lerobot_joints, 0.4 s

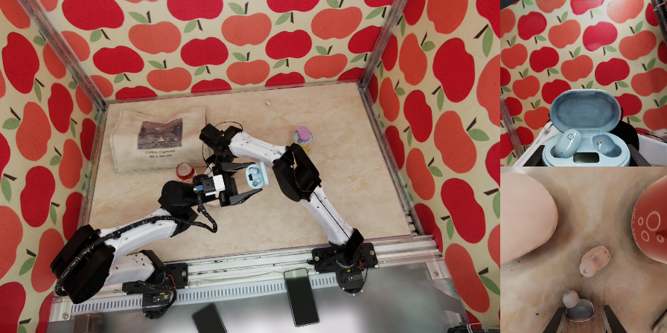R joints 46 139 117 -59 -17 -88, 318 91 21, -9 31 -95, 72 68 15, 30. L joints -49 71 30 67 36 4, 149 -25 341, 2 -93 36, -93 -14 -33, 59. Camera -164 3 977, 48 -3 -88, -10 -99 -2
{"right_j1.pos": 45.9, "right_j2.pos": 138.6, "right_j3.pos": 116.8, "right_j4.pos": -59.3, "right_j5.pos": -16.7, "right_j6.pos": -87.6, "right_grip.pos": 32, "left_j1.pos": -49.0, "left_j2.pos": 71.3, "left_j3.pos": 30.4, "left_j4.pos": 67.5, "left_j5.pos": 36.4, "left_j6.pos": 4.1, "left_grip.pos": 65}

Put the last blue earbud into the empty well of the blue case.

{"right_j1.pos": 45.9, "right_j2.pos": 138.6, "right_j3.pos": 116.8, "right_j4.pos": -59.5, "right_j5.pos": -16.7, "right_j6.pos": -87.6, "right_grip.pos": 27, "left_j1.pos": -49.0, "left_j2.pos": 71.3, "left_j3.pos": 30.4, "left_j4.pos": 67.5, "left_j5.pos": 36.4, "left_j6.pos": 4.1, "left_grip.pos": 49}
